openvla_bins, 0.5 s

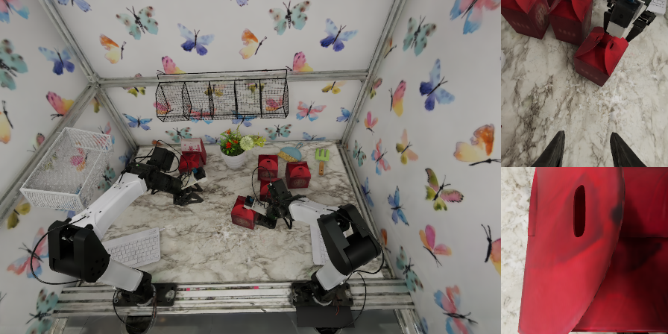R 33 207 912, -54 38 76, 30 -75 59, 45. L -190 102 821, 66 36 66, 22 75 -63, 46. Camera 893, -3 -63 -78

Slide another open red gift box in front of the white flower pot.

98 120 136 130 127 125 124 142 119 140 129 138 151 127
